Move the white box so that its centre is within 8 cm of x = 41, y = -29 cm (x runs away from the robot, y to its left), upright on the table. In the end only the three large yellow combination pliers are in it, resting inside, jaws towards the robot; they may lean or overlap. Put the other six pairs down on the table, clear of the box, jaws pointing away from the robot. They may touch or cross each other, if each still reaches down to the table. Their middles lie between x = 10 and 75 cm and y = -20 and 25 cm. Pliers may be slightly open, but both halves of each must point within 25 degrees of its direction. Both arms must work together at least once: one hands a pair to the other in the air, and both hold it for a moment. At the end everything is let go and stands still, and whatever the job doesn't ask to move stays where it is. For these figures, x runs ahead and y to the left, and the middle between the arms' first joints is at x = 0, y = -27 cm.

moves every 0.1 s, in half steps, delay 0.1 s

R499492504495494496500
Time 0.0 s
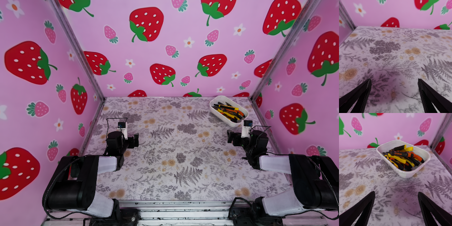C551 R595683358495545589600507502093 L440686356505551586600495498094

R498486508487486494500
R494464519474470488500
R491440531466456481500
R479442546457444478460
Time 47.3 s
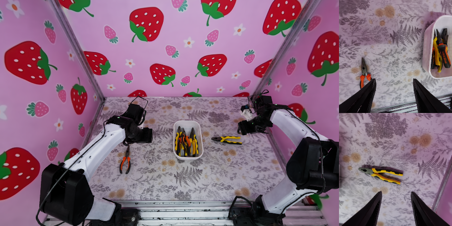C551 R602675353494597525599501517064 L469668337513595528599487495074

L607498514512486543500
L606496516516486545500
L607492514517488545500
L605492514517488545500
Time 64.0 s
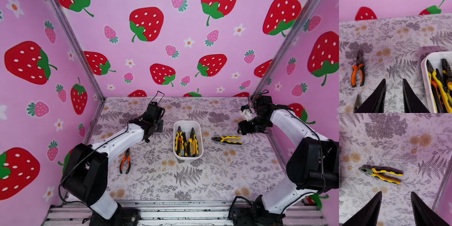C551 R602675353494597525599501517064 L481669362501578562600504493033

L628536492471492518500
L627540489471492520500
L626546485470494522500
L611556480470494522500
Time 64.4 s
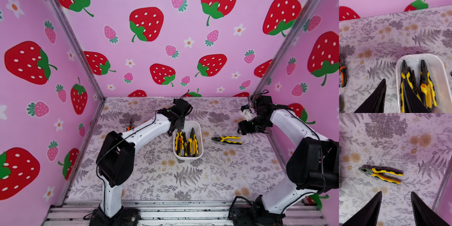C551 R602675353494597525599501517064 L508668365499582557599507491033

L597566478470494522500
L568586475475492521500
L550600474476492522500
L524602470479494521500
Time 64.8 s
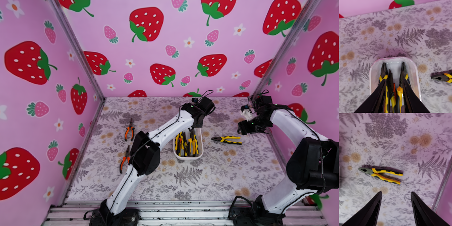C551 R602675353494597525599501517064 L528671366498585552599509490033

L516592476484494518500
L500570479487496515500
L496550486490496512500
L493542487491496510500
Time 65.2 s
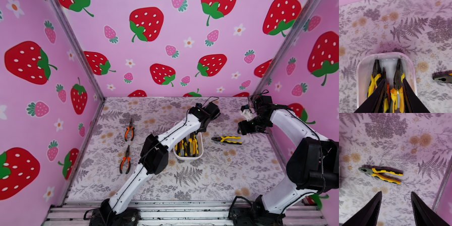C551 R602675353494597525599501517064 L532678364493588548599513490033

L493542489493496510500
L493548489492498512500
L493552487490498512500
L493552487490498512500
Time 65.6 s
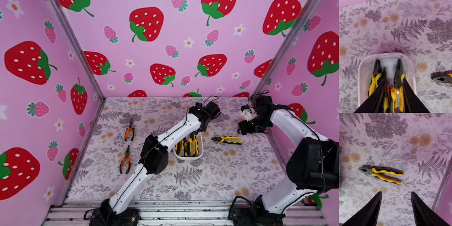C551 R602675353494597525599501517064 L532677364493587548599512491033

L495552488490498512500
L495550488491498510500
L495550488491498510500
L493550487491498510500
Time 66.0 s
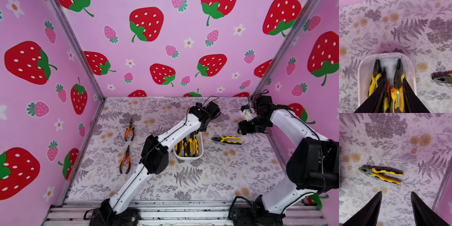C551 R602675353494597525599501517064 L532677364493587548599513491033

L493550487491498510500
L493550487491498510500
L493550487491498510500
L493550487491498510500
L493548487491498510500
L495542488493500510500
L497524491496500507500
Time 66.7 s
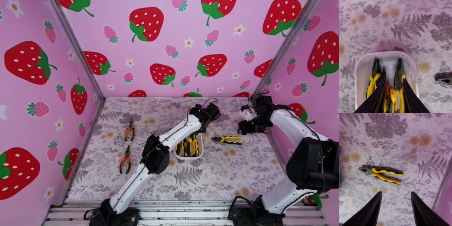C551 R602675353494597525599501517064 L532681364491588546599515492033

L498508493
L497502497
L499500497
L500494500
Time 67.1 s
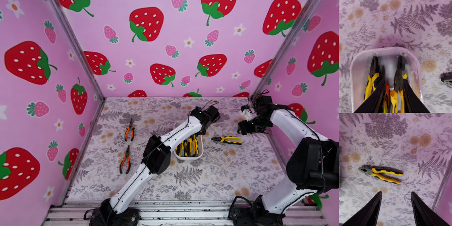C551 R602675353494597525599501517064 L531684363489589544598517491033

L502492501
L502492501
L502492501
L502498501
L503504503
L505518504
L508526507
L508528507
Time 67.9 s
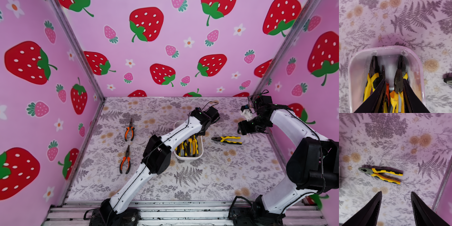C551 R602675353494597525599501517064 L531687362488589543598518491033

L510516507
L512506510504500495500
L512504508
L508512507
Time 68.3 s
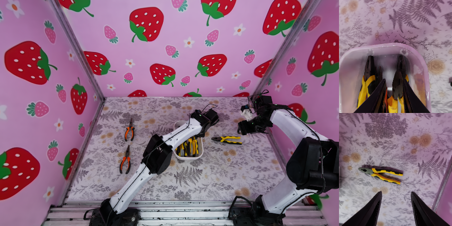C551 R602675353494597525599501517064 L531690362487589543598518491033

L506520506
L505528504
L505524504
L506514506
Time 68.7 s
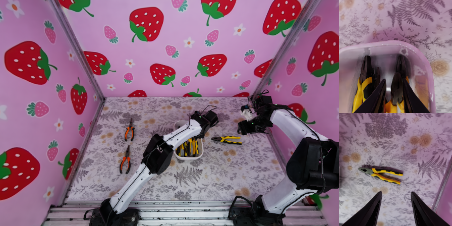C551 R602675353494597525599501517064 L531694362487589543598518491033

L505512506
L503516505
L503522505
L503526505
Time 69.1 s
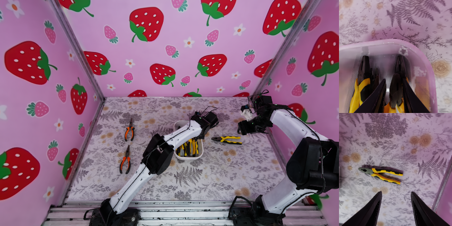C551 R602675353494597525599501517064 L532695362487589544598518491033

L503530505
L503528505
L505528504
L506528502
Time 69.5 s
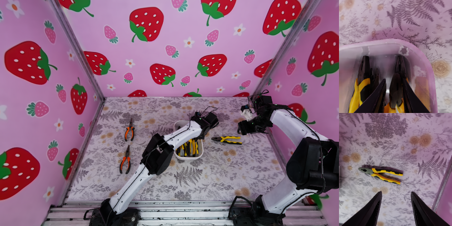C551 R602675353494597525599501517064 L532695362487588545598519491033

L506528502
L505528504
L506528502
L506528502
L506528502
L506528502497502497490
L506528502497502497490
L504528501497500497494
L499528502
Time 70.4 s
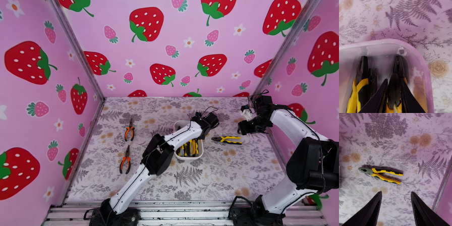C551 R602675353494597525599501517064 L532695362488588546598518491025

L499528502
L499528502
L499528502
L499528502
L499528502
L499528502
L499528502494500498475
L499528502494500498475
L499528502494500498476
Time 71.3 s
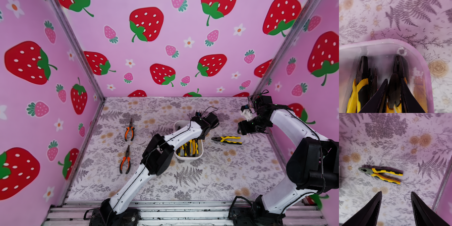C551 R602675353494597525599501517064 L532695362488588546598518491025

L499528502
L499528502
L499506502
L500486500497500497490
L498454499497498495490
L496424499499498491490
L490394493499496489490
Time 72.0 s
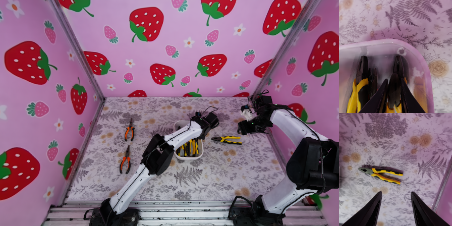C551 R602675353494597525599501517064 L532695362488588545598518491025

L483368486504494487490
L468348467510490480490
L450324451515488473490
L448320451517488472490
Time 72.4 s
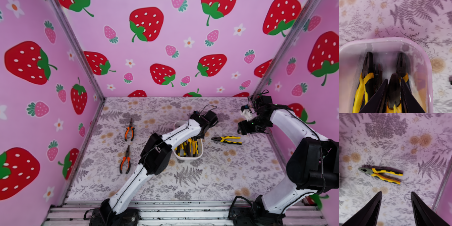C551 R602675353494597525599501517064 L529690359489590542599514495025

L461334463520490470490
L486378479516494476490
L502420488512498481490
L511440499511500485490
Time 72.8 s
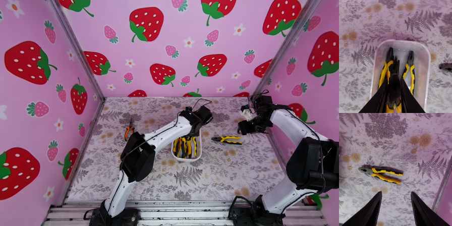C551 R602675353494597525599501517064 L521674353493589545600508501025

L511442499510500486490
L512434502510500486490
L511432504512502487490
L511432504512502487490
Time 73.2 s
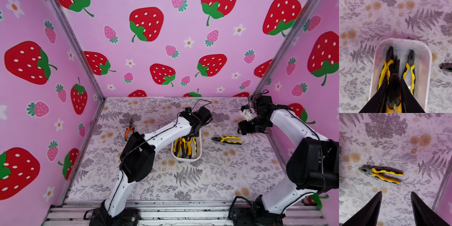C551 R602675353494597525599501517064 L520675353493589544600507502025

L511432504512502487490
L511432504512502487490
L511432504512502487490
L511432504512502487490
L511434504512502487490
L511440504510502488490
L510456503509502490490
L508474502506502495490
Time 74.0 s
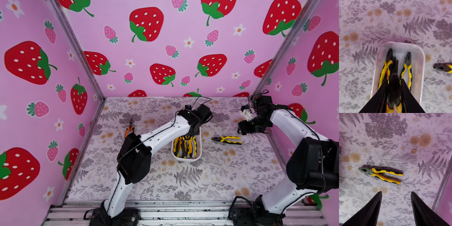C551 R602675353494597525599501517064 L521670353496588547600503502025

L508484502
L506484500
L506484502
L506484502
L506484502
L506484502
L506484502
L506484502
L506484502
L504484501
L503486503
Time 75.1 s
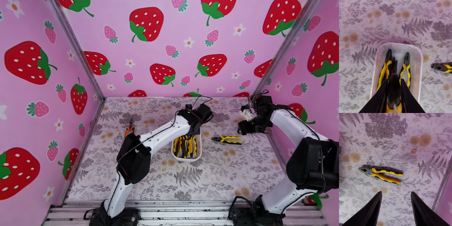C551 R602675353494597525599501517064 L522669353497588548600503501025

L499488502
L499488502
L484492499502500494490
L466494494500500492490
L423500485496500484490
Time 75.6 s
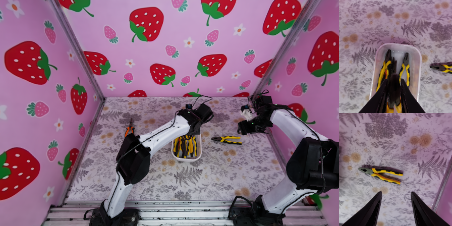C551 R602675353494597525599501517064 L521668352498588548600501501025

L393506480494502477490
R472500504500502500471 L369512483494502471490
R445500508500506500471 L373510486497504468490
R402498514500512500485 L388514484499506464490
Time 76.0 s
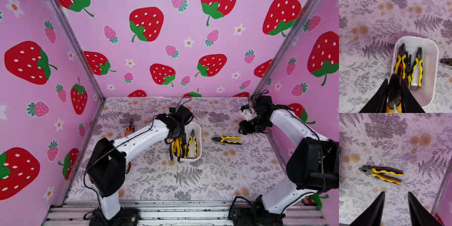C551 R600675353494597525599501517043 L501669347505589544600493504025

R373498519498516499500 L397520483499510464490
R361498524501524498500 L403534481499512464490
R362498526499530497500 L407544482498514466490
R367500524499534497500 L420562481497516468490
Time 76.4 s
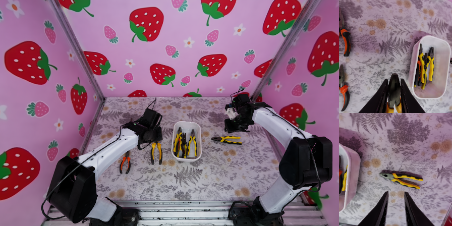C551 R578674355494597524599502516036 L478672342517589543597478508025

R370502522497536497500 L428574482497518468490
R372502521497536497500 L438584483499518470490
R371504519497536497500 L444586485503518471490
R371504517495536496500 L467578492506518475490
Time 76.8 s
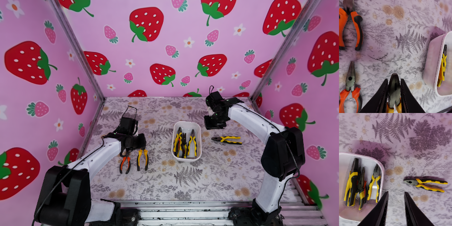C551 R553674360496597524600503506036 L461684338527588539594467509025

R372506515495534494500 L486576498507516479490
R383514512495532494500 L508570502505516483490
R398522506494530492500 L516564501504514487490
R424542502492524491500 L517554499504510489490
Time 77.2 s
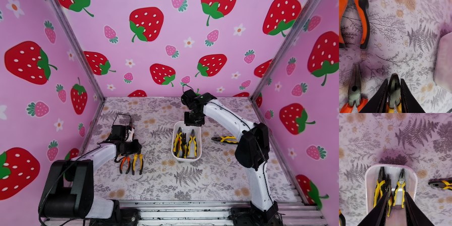C551 R528674364497597525600505495036 L455694338533586540592462506025

R443554503493518489500 L515550498501508490490
R468556496493514487500 L514544496499506491490
R480550498495510488500 L513540493499506491490
R495532494497508491500 L512532489497506491490
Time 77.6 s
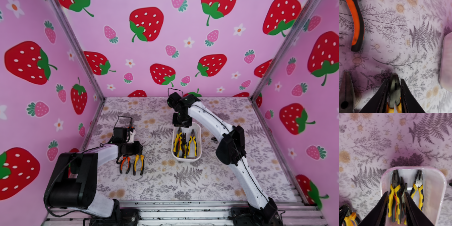C551 R516680366499597523599504489036 L456699339535585541592461503025

R503516497500506492500 L510528486497504491490
R507508498500504494500 L509528484494504492490
R506506500500502494500 L509528484494504492490
R506506500500502494500 L507528483494504492490
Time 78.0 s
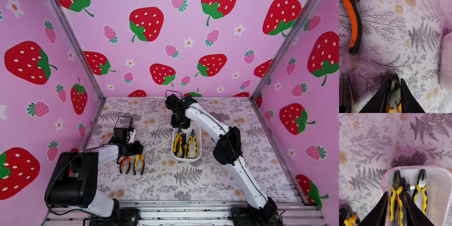C551 R514683366500598522599503486036 L456699340535584542592460502025

R506508502502502494500 L508528481494504494490
R506512500500502494500 L510528482494504494490
R507514498500502492500 L510528482494504494490
R507514498500502492500 L507528483494504494490
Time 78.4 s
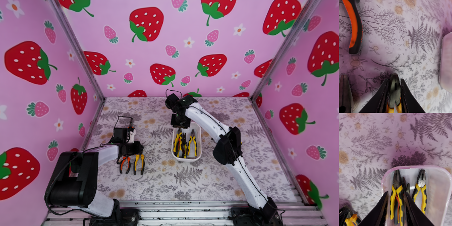C551 R515682366500597522599503486036 L456699340536583542592460502025

R507514498500502492500 L505528483494504494490
R507514498500502492500 L505528483494504494490
R507514498498502493500 L507528483494504494490
R508514496498502493500 L508528481494504494490
R507514498500502494500 L507528483494504494490
R505514497500502494500 L507528483494504494490
R505514497500502494500 L507528483494504494490
R505510497500502494500 L507528483494504494490
